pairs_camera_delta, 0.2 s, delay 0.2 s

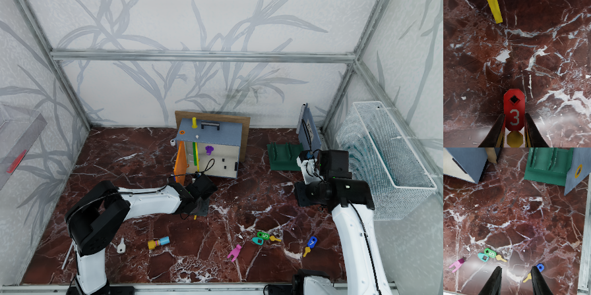R 243 134 769, -12 16 98, 98 -14 14, 29. L -92 219 954, 5 25 97, 99 13 -8, 21. Camera 902, 2 -65 -76

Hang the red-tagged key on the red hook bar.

R: position x=+0 y=+0 z=+0 grip=+1 | L: position x=+47 y=-55 z=+4 rotation rx=+21.0 ry=+6.6 rz=+5.1 grip=-21
